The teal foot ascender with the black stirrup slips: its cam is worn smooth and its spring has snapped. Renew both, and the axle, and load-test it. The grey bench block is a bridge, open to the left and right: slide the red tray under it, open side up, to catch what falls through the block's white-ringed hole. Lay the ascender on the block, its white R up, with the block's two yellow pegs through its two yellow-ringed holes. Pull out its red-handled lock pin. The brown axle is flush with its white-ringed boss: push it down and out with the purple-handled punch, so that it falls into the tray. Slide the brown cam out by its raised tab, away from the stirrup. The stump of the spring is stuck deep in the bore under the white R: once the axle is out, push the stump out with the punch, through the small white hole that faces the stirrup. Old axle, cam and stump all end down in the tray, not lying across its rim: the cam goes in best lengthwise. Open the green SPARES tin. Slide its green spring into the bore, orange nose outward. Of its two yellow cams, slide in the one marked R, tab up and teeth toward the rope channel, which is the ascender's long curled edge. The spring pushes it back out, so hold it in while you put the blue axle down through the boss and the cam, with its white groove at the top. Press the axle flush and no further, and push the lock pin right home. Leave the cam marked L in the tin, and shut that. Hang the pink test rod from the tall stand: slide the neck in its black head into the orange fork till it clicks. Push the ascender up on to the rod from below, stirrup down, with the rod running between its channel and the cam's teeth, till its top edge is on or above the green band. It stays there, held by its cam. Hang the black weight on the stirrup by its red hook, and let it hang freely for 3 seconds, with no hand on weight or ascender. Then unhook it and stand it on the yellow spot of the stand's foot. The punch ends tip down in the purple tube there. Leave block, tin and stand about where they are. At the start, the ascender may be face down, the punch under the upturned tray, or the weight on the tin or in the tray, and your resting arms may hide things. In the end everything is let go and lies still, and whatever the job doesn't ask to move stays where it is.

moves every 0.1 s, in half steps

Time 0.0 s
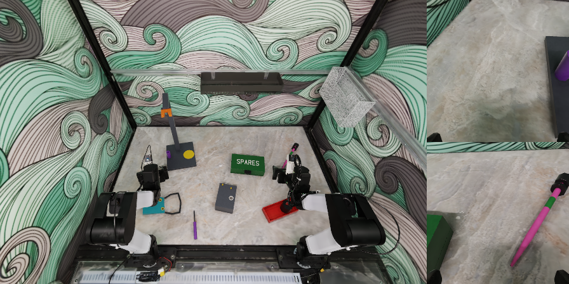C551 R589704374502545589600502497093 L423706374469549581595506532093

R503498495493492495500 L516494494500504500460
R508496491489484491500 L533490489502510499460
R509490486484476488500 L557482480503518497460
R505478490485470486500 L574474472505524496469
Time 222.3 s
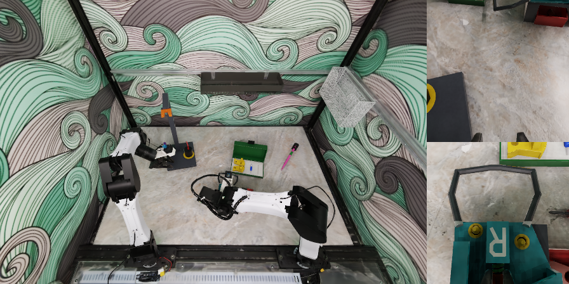C551 R516706340512577563598500480009 L452693371574567497494502400029

R500500500500500497514
R500500500499500498510
R500500500499500498507
hold
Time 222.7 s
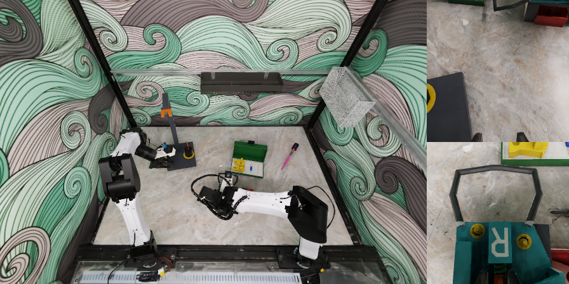C551 R515706340512577563598501480017 L452693371574567497494502400029

hold
hold
hold
hold
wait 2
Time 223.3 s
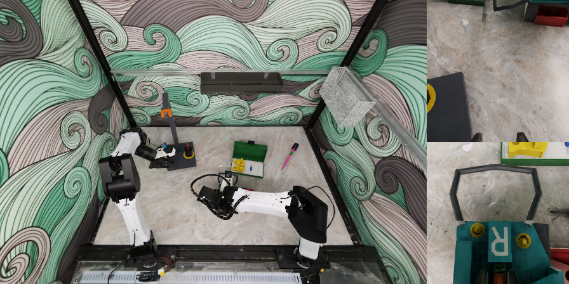C551 R515705340512577563598500481017 L452693371574567497494502400029

hold
hold
hold
hold
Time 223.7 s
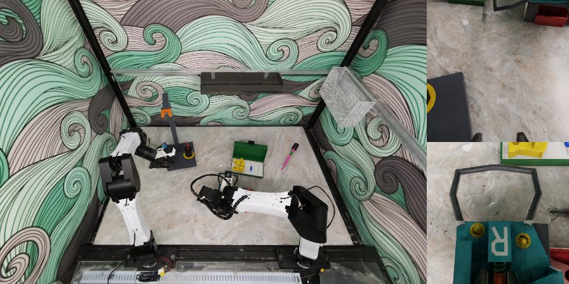C551 R515705340512577562598500481017 L452693371574567497494502400029

R501504502
R501504502
R503504500
R503502500
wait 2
R500488497
R499474493
R499450493
R496430493
R509430516503500503509
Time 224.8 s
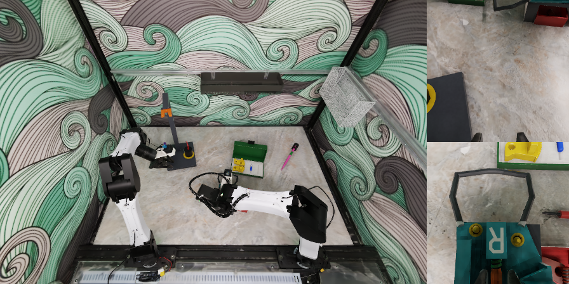C551 R516702340515578561598496481019 L452693371574567497494502400029

R521432543504498505509
R520444541504498507505
R524458551504496507500
R518474556504492510500
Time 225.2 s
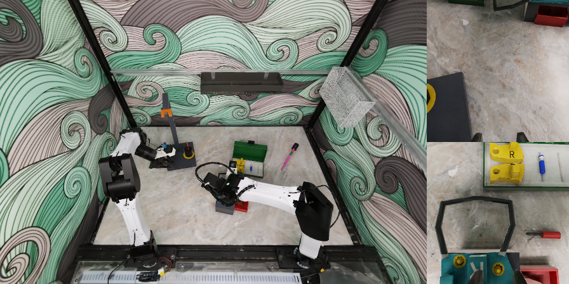C551 R523697348519577561597493478026 L452693371574567497494502400029

R513482563503490513500
R517490571503490513500
R514492573503488513500
R508492570505486514500
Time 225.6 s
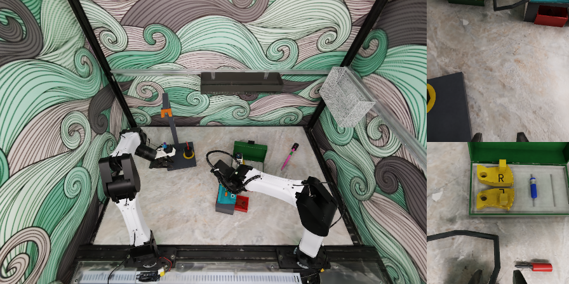C551 R530698359520578560597492478026 L452693371574567497494502400029

R505494573503486516500
R505496575503486516500
R502498575505486514500
R499504575505484514500
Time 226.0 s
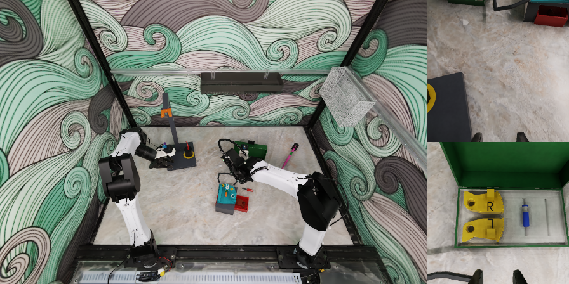C551 R538699370518578559598493479026 L452693371574567497494502400029

R493504568506484513500
R486498563506486513500
R480492552508486515500
R471492546508488515500
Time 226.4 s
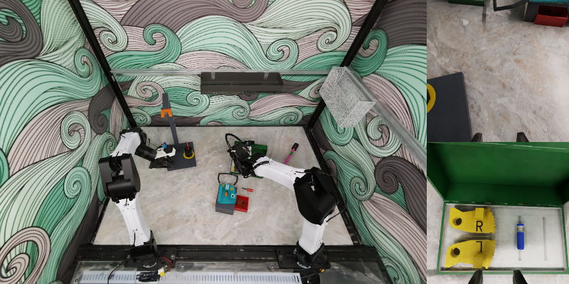C551 R542703377517580558598492482026 L452693371574567497494502400029

R467488545512490516500
R465488542512490516500
R465486539512492516500
R466486537512492516500
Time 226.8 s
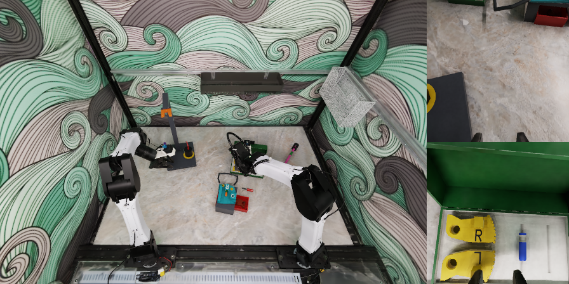C551 R543706380516580557598492484026 L452693371574567497494502400029

R467482535512494516500
R465482533512494516500
R465484533512494516500
R465484533512494516500
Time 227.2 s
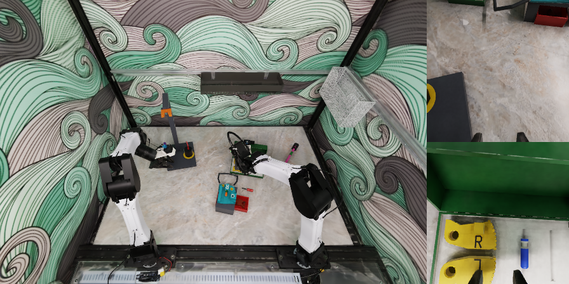C551 R543707382516580557598492484026 L452693371574567497494502400029

R467480529512494516500
R464476526513494515500
R464472523513496515500
R464474523513496515500
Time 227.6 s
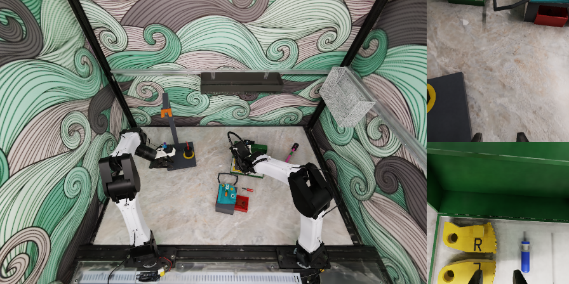C551 R543708383516580558598492484026 L452693371574567497494502400029

R464474523513496515500
R470476521510496515500
R478484514508498512500
R487490506504498507500
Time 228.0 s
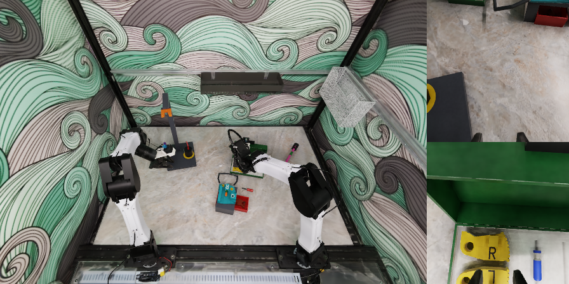C551 R540705385511578561599498485026 L452693371574567497494502400029

R493494501
R497496500
R499496498
R499496498
R499496498
R500496500
R499496498
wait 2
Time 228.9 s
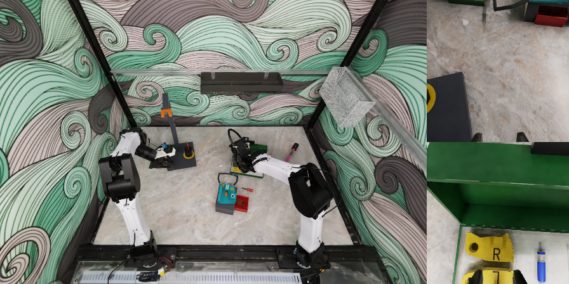C551 R539705386509578562599500486026 L452693371574567497494502400029

hold
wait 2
R502510506500506500500
R502520511500510500500
R503534519502512499500
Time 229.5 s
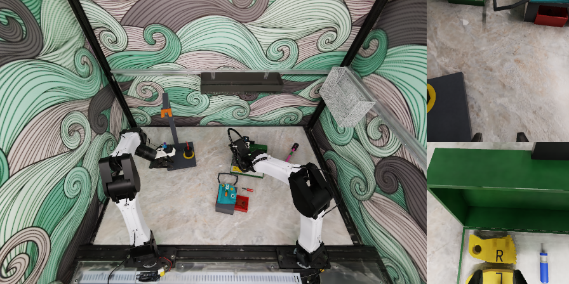C551 R538704387509578562599502484026 L452693371574567497494502400029

R507550520499514496500
R510552518498512494500
R511544519499508496500
R510530521
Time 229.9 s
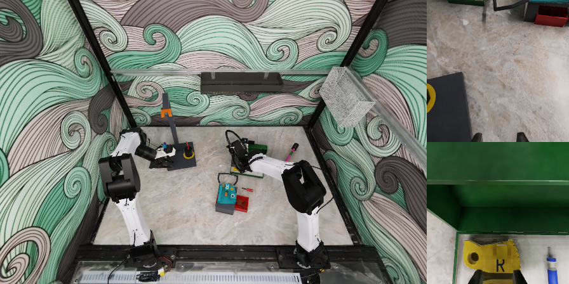C551 R538710388512579561598500480026 L452692371574567497494502400029

R510526523
R510530523
R513528518
R514530517
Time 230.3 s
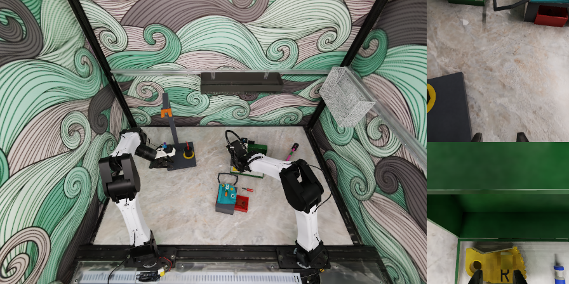C551 R538712390512578561598501480026 L452692371574567497494502400029

R514530517
R513530518
R513528515
R513522512
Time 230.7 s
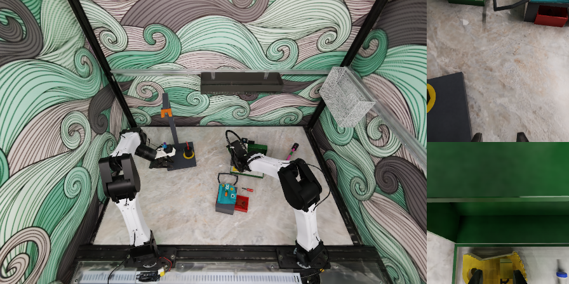C551 R538713391512578561598501479026 L452692371574567497494502400029

R511520509
R511520509
R512520508499500496494
R512520508499500496494
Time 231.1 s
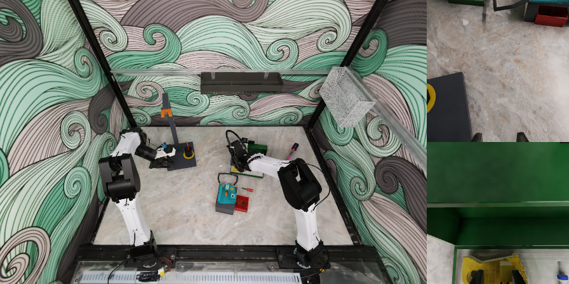C551 R539714392512578562598501479022 L452692371574567497494502400029

R510518505499500496488
R507512502499500496489
R503506500500500497491
R502502499499500498494
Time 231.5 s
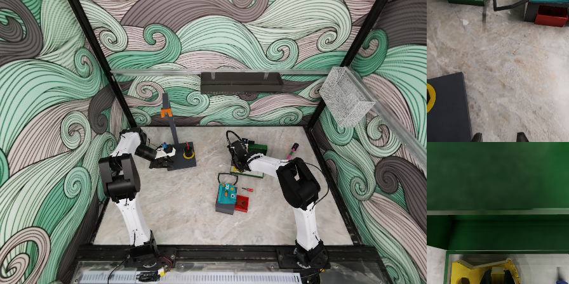C551 R540715393513578561598500479010 L452692371574567497494502400029

R502502499499500498494
R502502499499500498495
R502502499499500498504
hold
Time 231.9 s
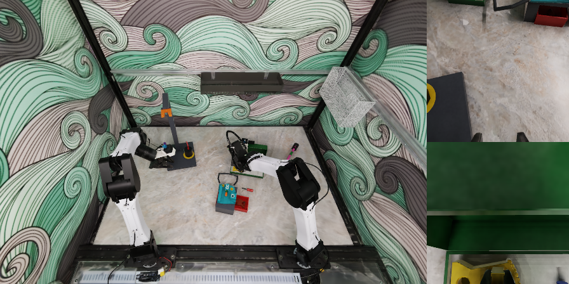C551 R540715393513578561598500479010 L452692371574567497494502400029

hold
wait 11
R502490499
R502478499
R500458497
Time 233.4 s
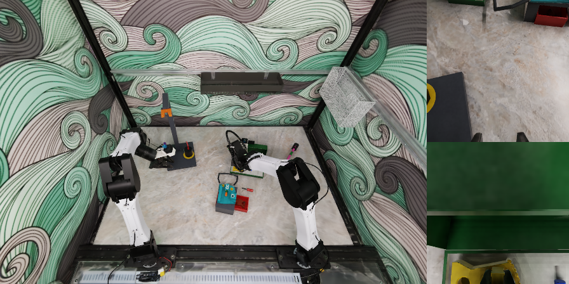C551 R540715392514579560598498479010 L452692371574567497494502400029

R497440497
R489416496505496503500
R479392494508492506500
R462382490509476508500
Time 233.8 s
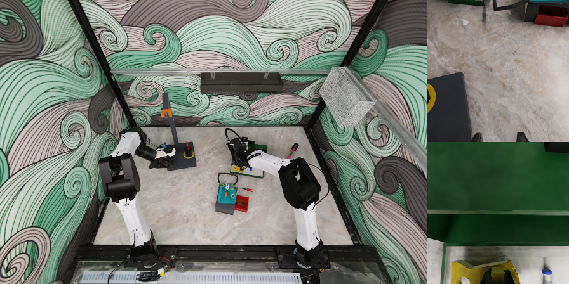C551 R540711391516581557598494481010 L452692371574567497494502400029

R444380488511464509500
R428400481512452511500
R421420479509446511500
R418438479506442510500
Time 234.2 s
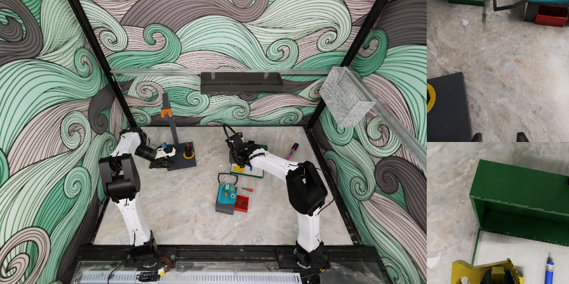C551 R533701388504580559600494501010 L452692371574567497494502400029

R418446479508442512500
R416448480509442513500
R412446479510440515500
R411446477512440516500
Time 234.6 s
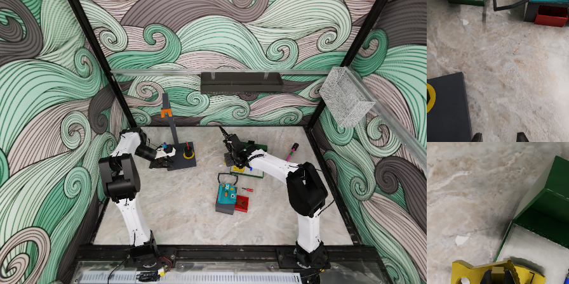C551 R524701385489582556596495526010 L452692371574567497494502400029

R412448476512440516500
R412450476512440516500
R412452476512438516500
R409454476510438518500
